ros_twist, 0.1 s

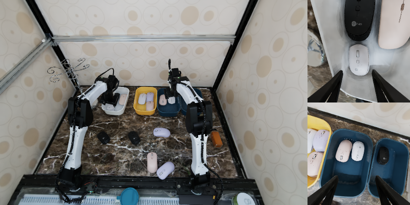R 526 -211 144, 49 -1 -87, 18 -98 11, 83. L 499 236 61, 14 19 -97, -9 -97 -20, 66. Camera -167 -97 858, 66 2 -75, 2 -100 0

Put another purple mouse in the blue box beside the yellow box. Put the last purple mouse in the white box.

right_twist: {linear: {x: -0.288, y: 0.035, z: -0.011}, angular: {x: -0.12, y: 0.35, z: 1.11}}
right_gripper: {position: 0.084}
left_twist: {linear: {x: -0.126, y: -0.233, z: 0.116}, angular: {x: -0.20, y: -0.17, z: -1.00}}
left_gripper: {position: 0.084}
